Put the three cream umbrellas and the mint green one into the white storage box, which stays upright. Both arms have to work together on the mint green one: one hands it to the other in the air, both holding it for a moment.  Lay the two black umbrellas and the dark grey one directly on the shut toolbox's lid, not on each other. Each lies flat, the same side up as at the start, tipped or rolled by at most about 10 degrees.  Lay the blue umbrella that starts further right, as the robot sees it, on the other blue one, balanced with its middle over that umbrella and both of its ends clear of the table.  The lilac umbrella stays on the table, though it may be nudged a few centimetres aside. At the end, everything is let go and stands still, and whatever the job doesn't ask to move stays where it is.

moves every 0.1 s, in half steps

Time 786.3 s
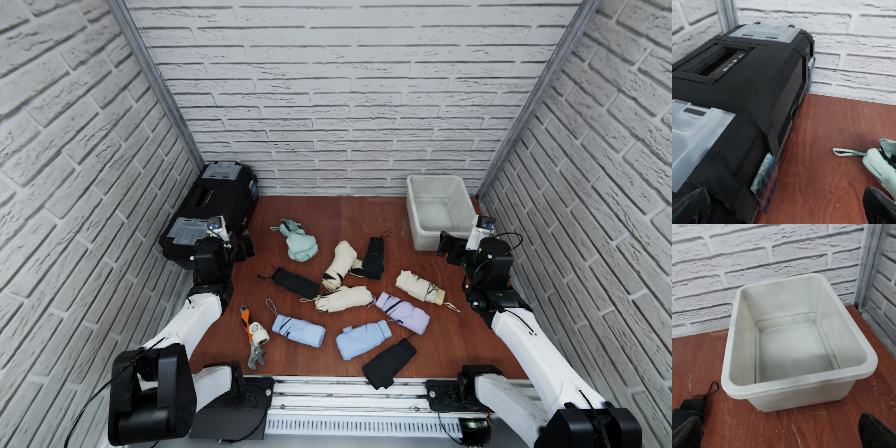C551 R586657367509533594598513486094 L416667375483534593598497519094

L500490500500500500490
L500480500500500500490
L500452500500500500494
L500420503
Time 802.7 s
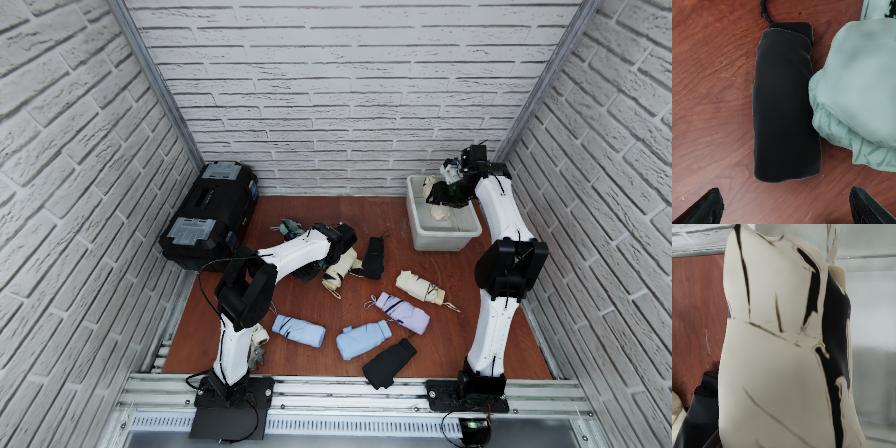C551 R580667408476586545597526503052 L471694364454582533557499582078

R520448535522512503490 L500494500
R513444530523506500490 L498498497
R512444529523504500490 L496500495
R511446527523504500490 L496502495
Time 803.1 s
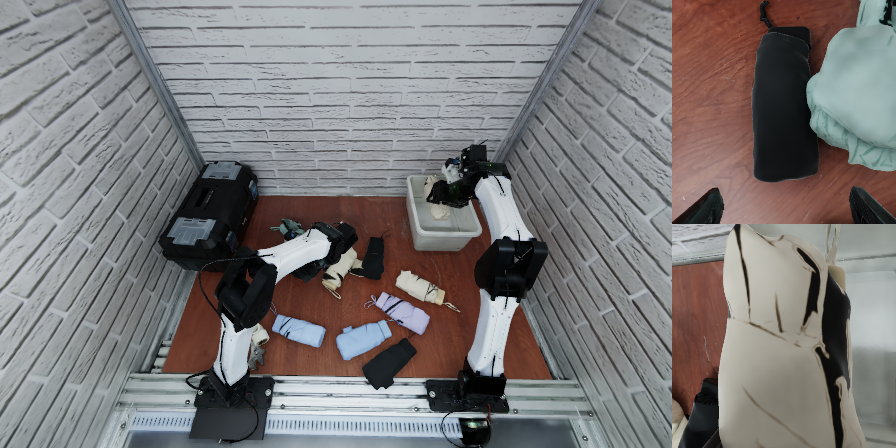C551 R581667410477585547596526500052 L470693364453582533557499582078

R511446527523502500490 L498502497
R510450523520502500490
R508456514517500499490
R503468508510500500490
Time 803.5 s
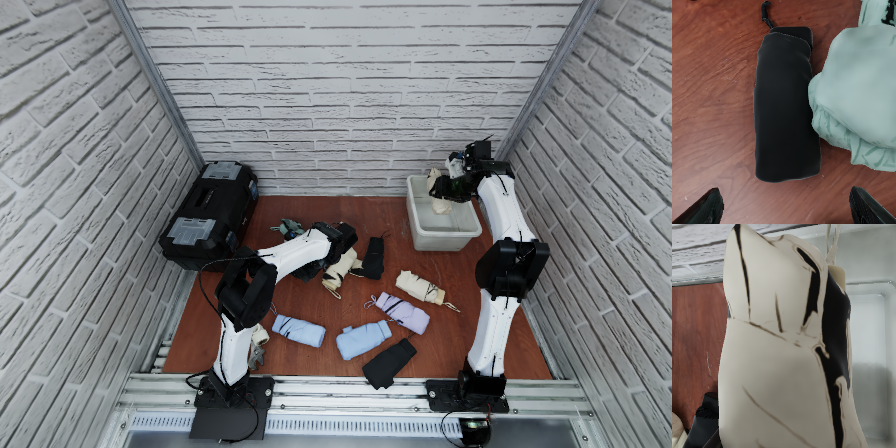C551 R583663413478582553597526501052 L470693364453582533557499582078

R497480500
R495482494
R494490492
R494494492
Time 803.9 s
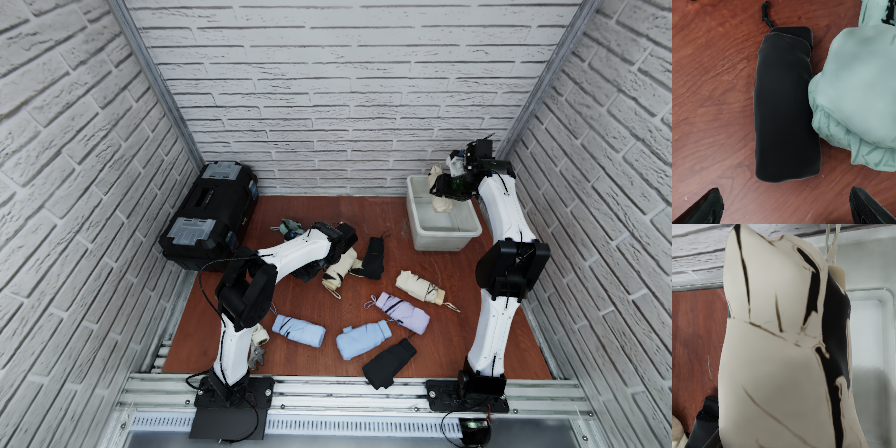C551 R583661414478581555597526501052 L470693364453582533557500582078

R496494491
R497494492
R497498492
R498504494
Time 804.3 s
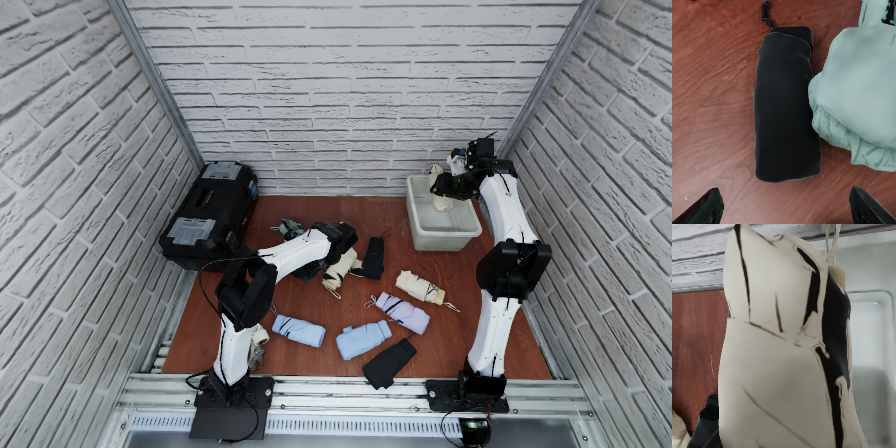C551 R583659413478580556597526502052 L470693364453582533557500582078

R500508497
R500510497
R499508498
R500508500
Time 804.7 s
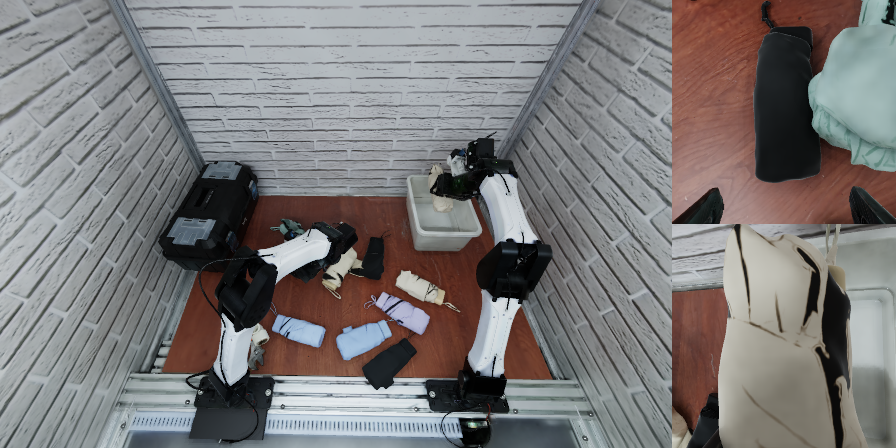C551 R583659413477580555596526501052 L470693364453582533557500582078

R500506500
R501506502
R501504502
R501504502
hold
R500512500497500500490 L497510502
R500522500493500500490 L496516505500498500500
R500548500486500501490 L493530510
R501576502478500501490 L491538517502496499500
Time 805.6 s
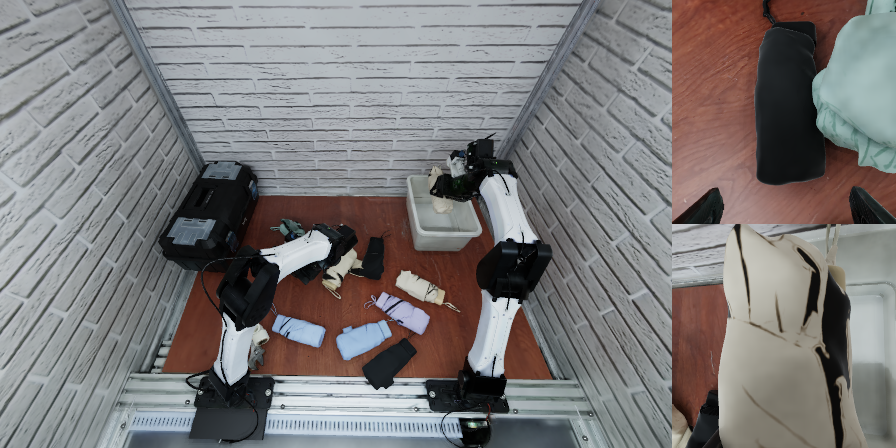C551 R583661412477582553596526501052 L470696363452582532557501582078

R501612504474500499490 L487546520
R502642506470500500490 L484550525505496496500
R502658503474500499490 L482550526505498496500
R505660506482500499490 L483548528506498495500
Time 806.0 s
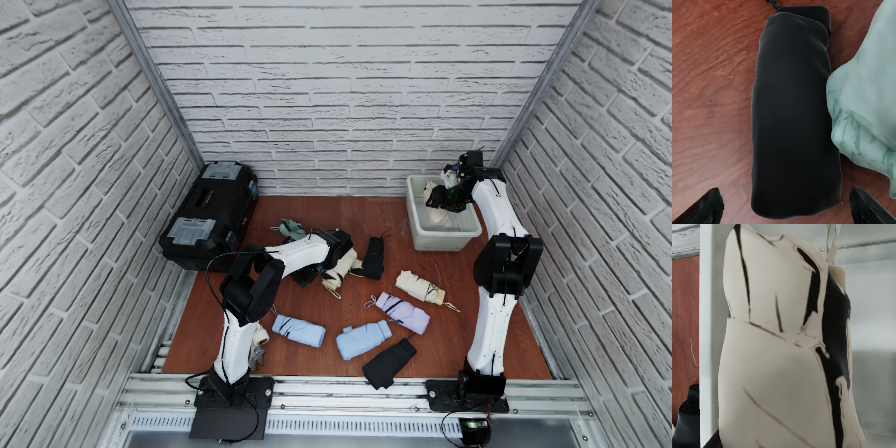C551 R582678411476588542596527497052 L466704365451582530555502584078

R504654509490500497490 L489540529506500495500
R506638518 L491534527506500495500
R505622524 L494524525505502496500
R505610526505500496490 L496518521505502496500
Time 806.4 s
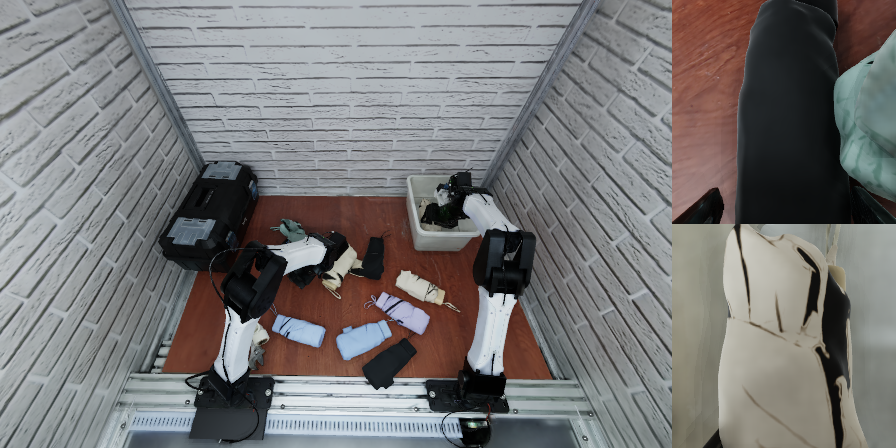C551 R583696409476589538596528496052 L464710367451582530554501584078

R505590524 L498512517
R505578519 L498508514
R503562513 L500504513
R503552510 L499502511
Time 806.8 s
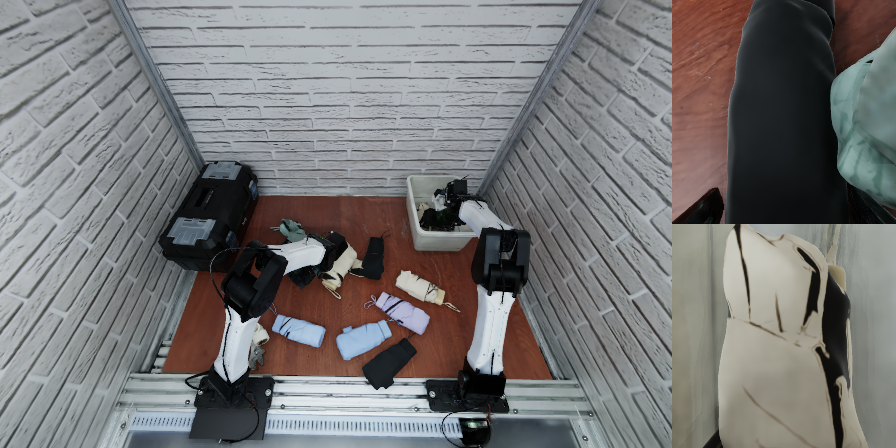C551 R583703411476588541596527497052 L464711367452582531555500584078

R502546506 L497502510
R501542502 L497500510
R502544499493500498490 L497500510
R502544496493500498490 L498500507
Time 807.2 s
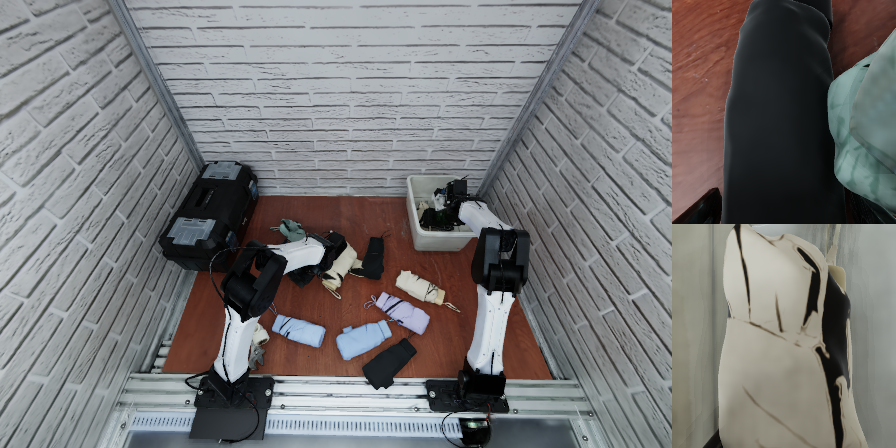C551 R583703413477587543596527497052 L464711368452582532555500584078

R501544494493500498514 L499500506500500500460
R501540494493500498513 L501500502500500500460
R501524494496500498512 L501500502500500500460
R500512497 L501500502500500500460
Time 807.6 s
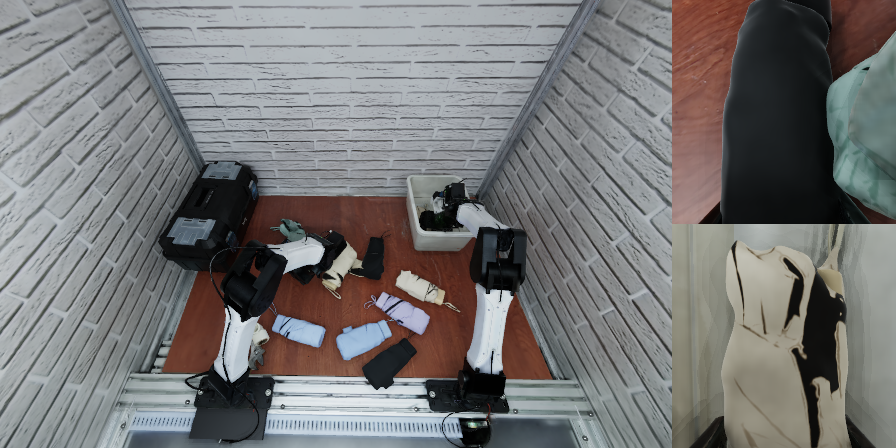C551 R583707413477588542596527497064 L464711368452582532555500584053

R501510494 L501500502500500500460
R500512490 L501498502500500500460
R500510490
R498510491
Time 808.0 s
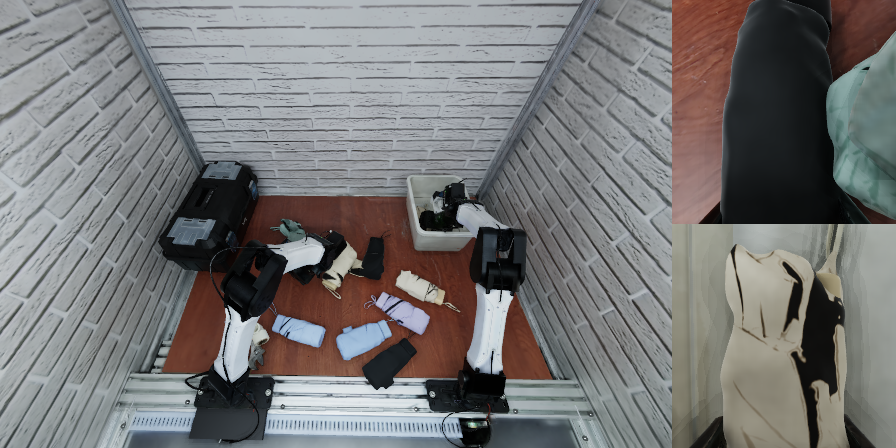C551 R583708413477588542596527497064 L464711368452582532555500584053

R500508493
R501508492
R500506493
R500506493
R501506494
R501504494
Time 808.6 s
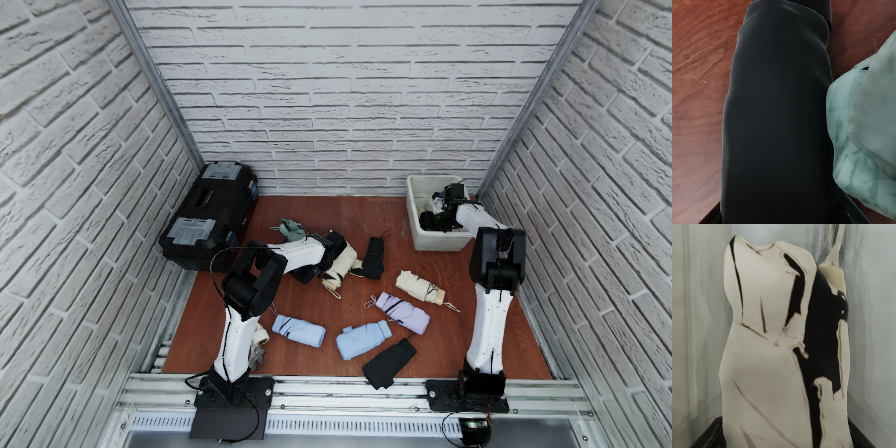C551 R583708412477588541596527497064 L464711368452582531555500584053

R502504496
hold
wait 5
R500488503 L496496495
R500478503 L492492486
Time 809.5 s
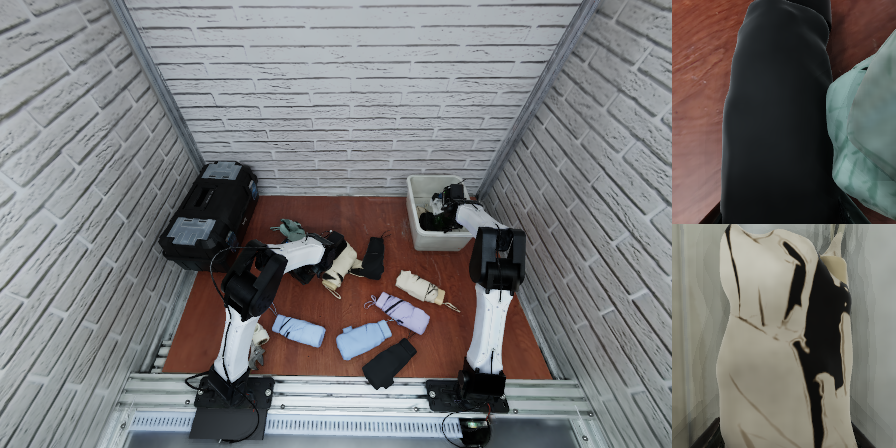C551 R583709411477589540596526497064 L464711368452582532555500584053

R498450504 L485472477
R500420507 L477452467
R501382514507500500500 L475418464
R499356516510500500500 L476386468
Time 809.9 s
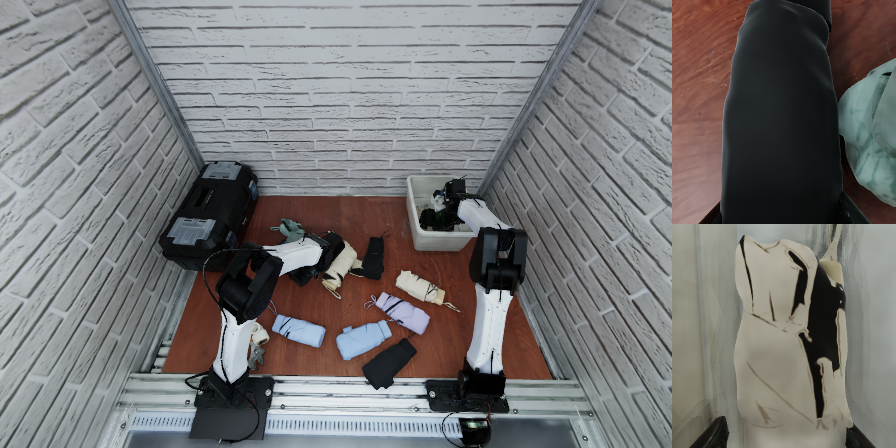C551 R583702411477590537596526496064 L462707365452582530555501584053

R497340502510496500500 L472352483509498498490
R493334488512492499500 L467332493513496497490
R487338457512480496500 L454318502519492495490
R482336433512468493500 L441314502522490496490
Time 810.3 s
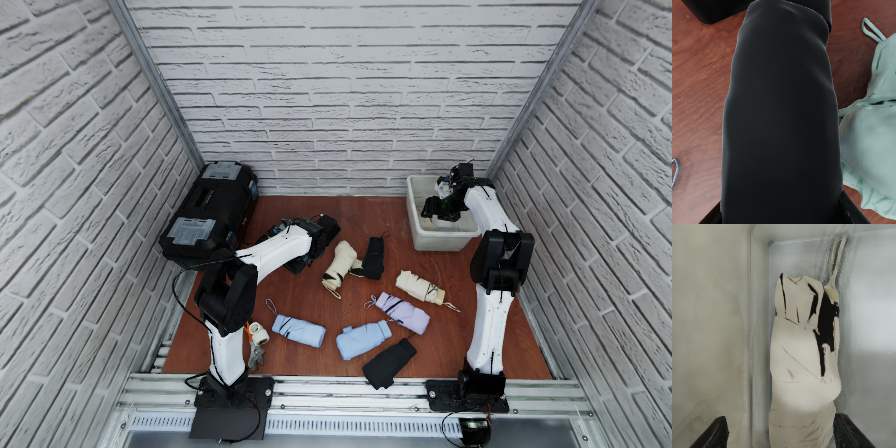C551 R583687409477590536597524501064 L459686367455582534552493585053

R474340407517452492519 L430312501524488499490
R466346390520440490519 L427312500526488501490
R457372372521428491511 L417322503525488506490
R454400361520422490500 L405334505523486507490
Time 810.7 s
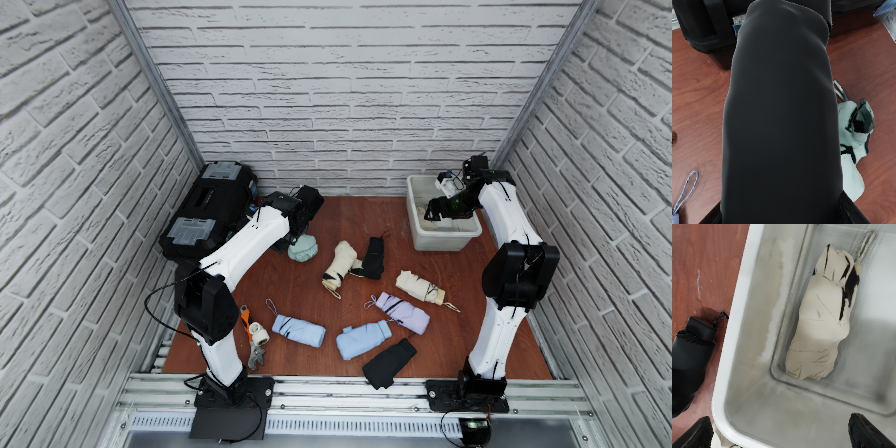C551 R579670392473591533594518528083 L451661370456580540545481587053

R454440364518420491500 L380370508516482511490
R453464370521420491500 L363398512511478511490
R453502382524424495500 L345438518503474513490
R454528394526426498500 L340466524497472512490
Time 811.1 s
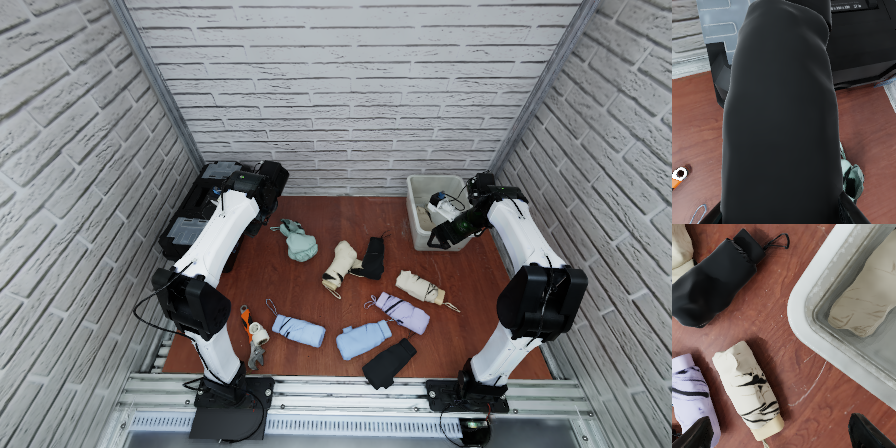C551 R575672369467592522579514559083 L429649374449578536532479592053

R456556413530432500500 L340494534491472512490
R458574429533436500500 L345518541486474508490
R463570448534442502500 L366524539484480505490
R465558464536448505500 L387516534484484502490
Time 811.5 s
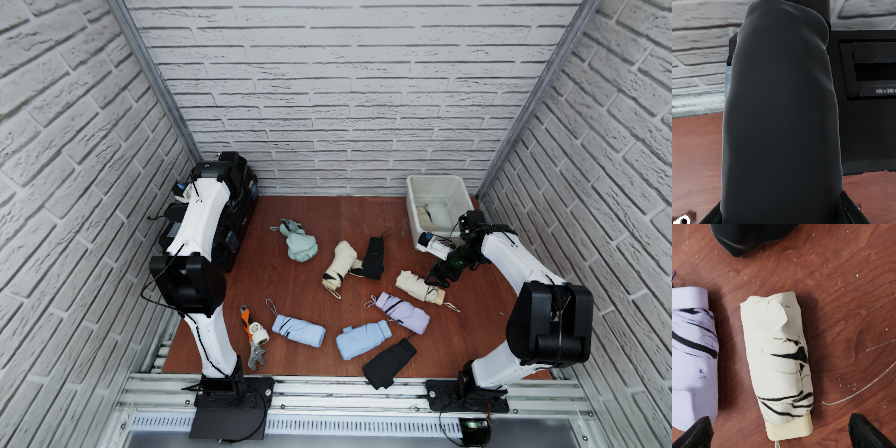C551 R571690351463592512559513580083 L402653381441579518515489598053

R471528492536460505500 L427502523489490499490
R475508504535470506500 L454496512490494497490
R479482519530480507500 L484492499493500498490
R481470522526488508500 L500490493
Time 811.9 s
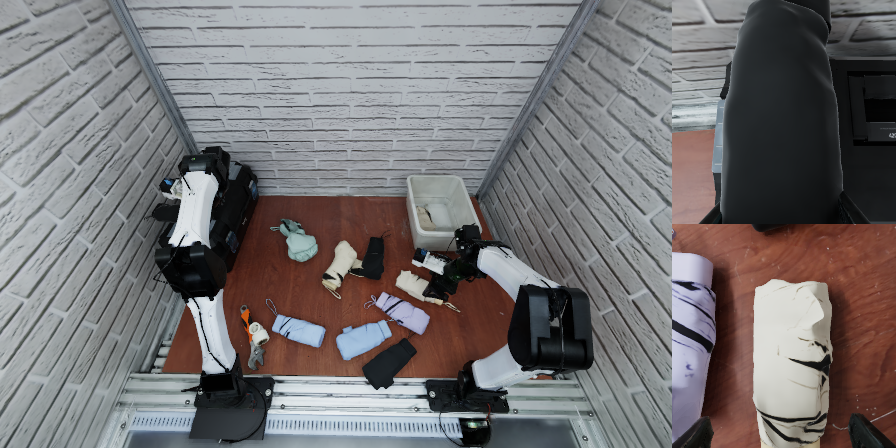C551 R569698348461591514547507588083 L394655384441580511510494599053

R483466521520492507500 L504490492
R484466515516496508500 L505488496
R483468511514496509500 L503486498
R483468511513498507500 L503486500
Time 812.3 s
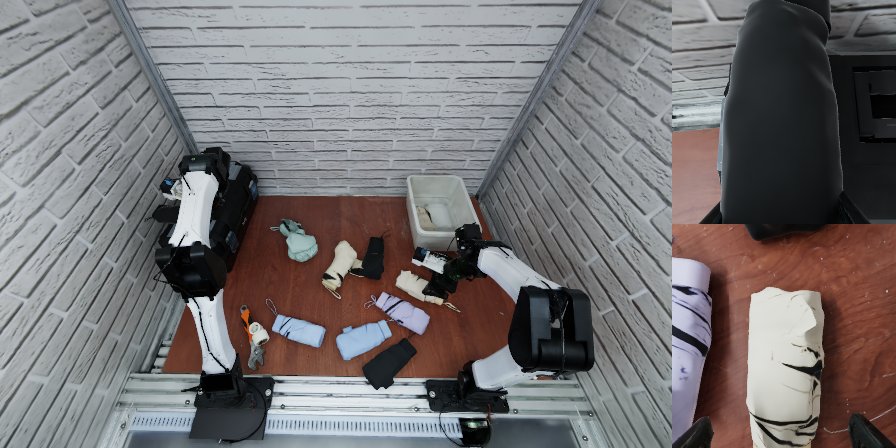C551 R569696349460590517546503589083 L394655383442581510511495599053

R484472509510498507500 L502486499
R488484504506498505500 L502486499
R494494502 L500486500
L502486499
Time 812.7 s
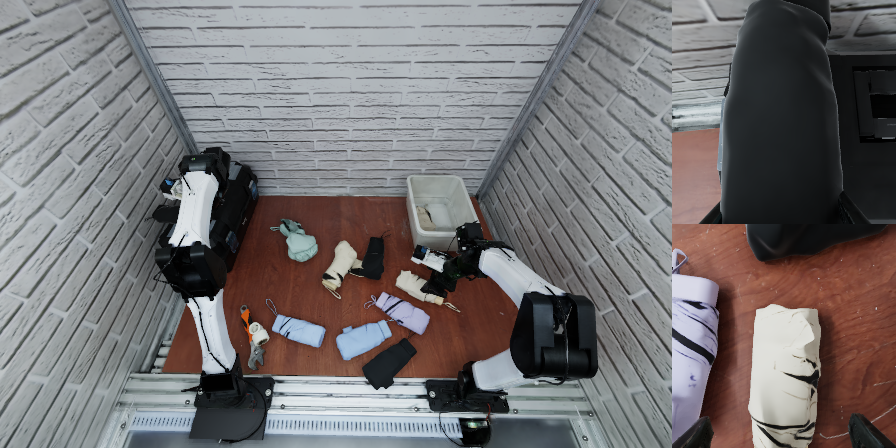C551 R567694350458588520544501590083 L394655383442581510511496599053

L502488499
L500488500
L500488497
L500488497
L500490497
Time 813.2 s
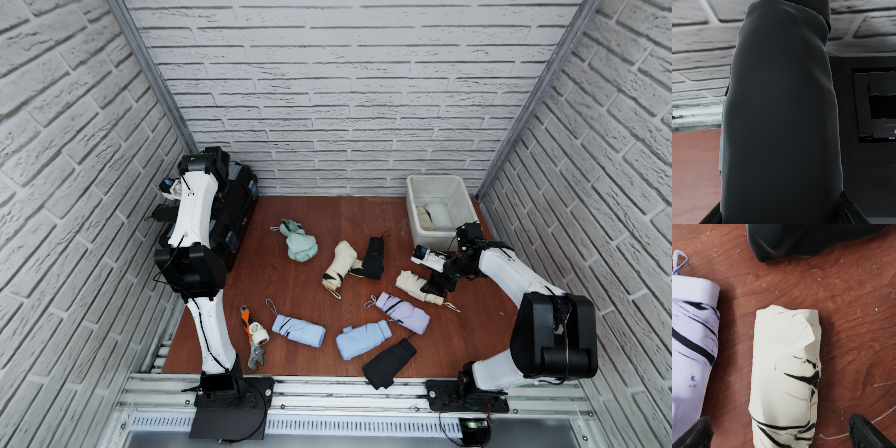C551 R567694350457588520544501590083 L394654383442581511511495599053

L500494497
hold
hold
hold
L500504500
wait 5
R501508502 L500508500
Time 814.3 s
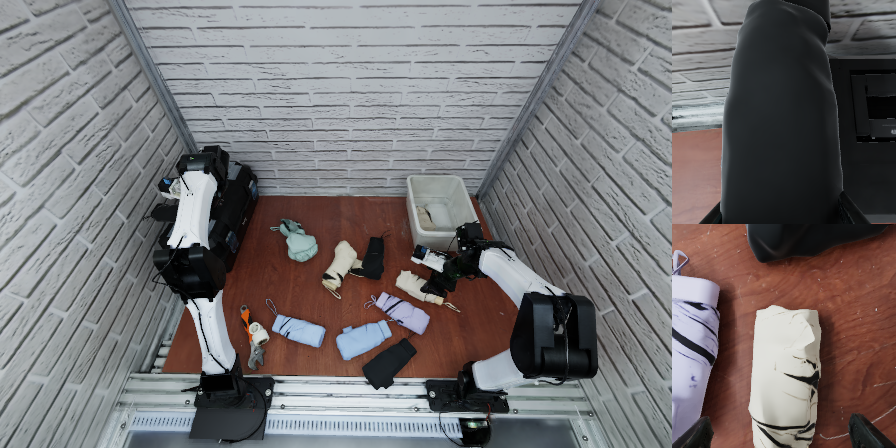C551 R567693350457588520544501590083 L394654382442580511511494599053

R498516501 L500512500497500500490
R497536502 L500520500494500499490
R494556502 L500522503496500498490
R489574506 L500532503495500496490
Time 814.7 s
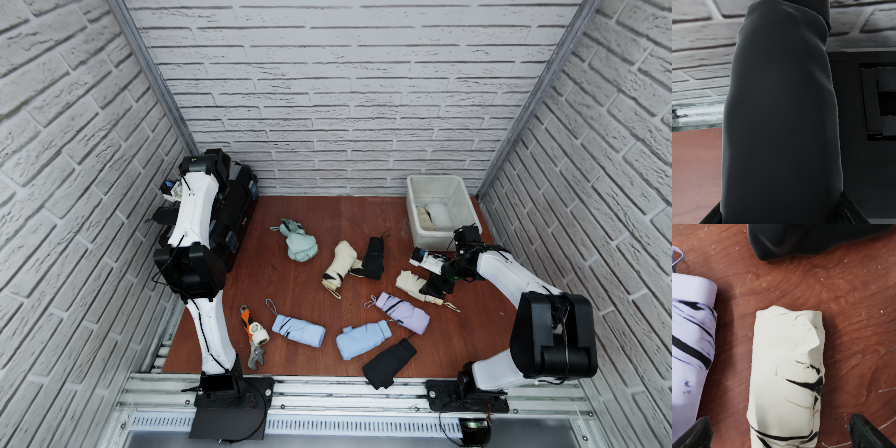C551 R566697349457588520543500590083 L394656382442581508511498599053

R486586511 L499540506493500498490
R487580515 L499538506
R489568519 L499534508498500497490
R495548519 L499528508
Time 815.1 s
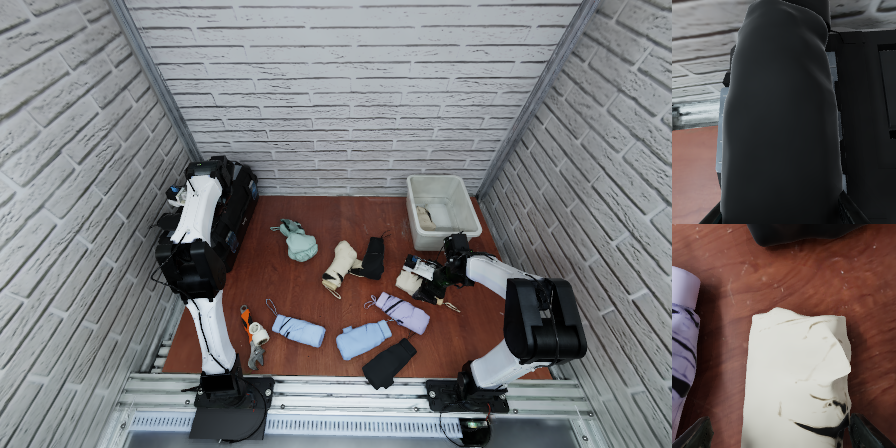C551 R563707350457588519543501590083 L394662381442582505511502599053

R498536514 L499518508
R500526507 L499516506
R503522500 L498512504
R503522498494504499500 L500502503
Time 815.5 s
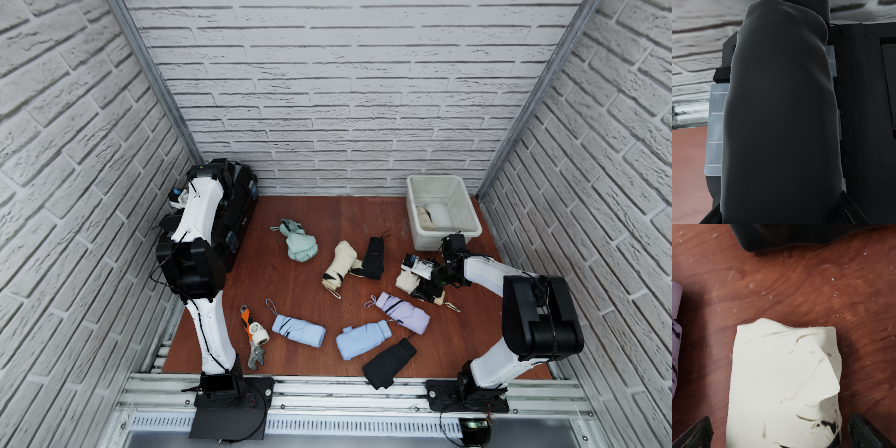C551 R563708352457587522543499590083 L394665382442582505511502599053

R504522495493504498500
R504522492493502498500
R504522492492502499500
R504520492493502498460 L498502501500500497517
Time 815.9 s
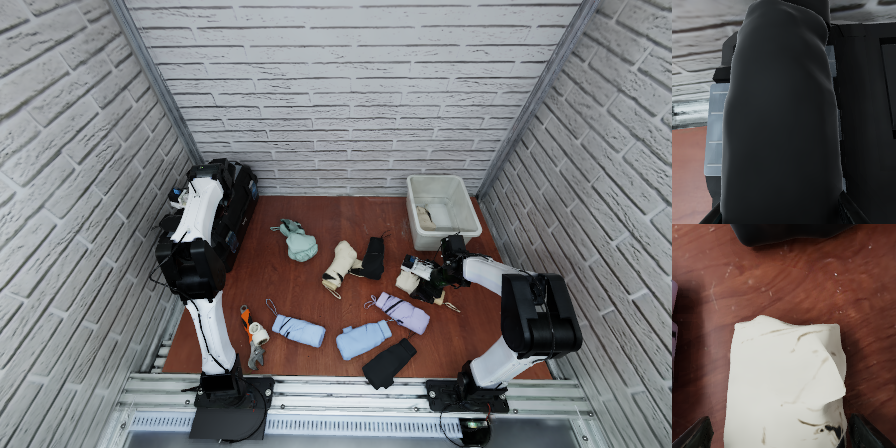C551 R563710352457588520544500590074 L394665382442582505511502599053

R502512496496502498460 L500502500500500497517
R502504499499502498460 L501502502500500497515
R503504498497502500460 L503502500
R503504498497500500460 L503506500
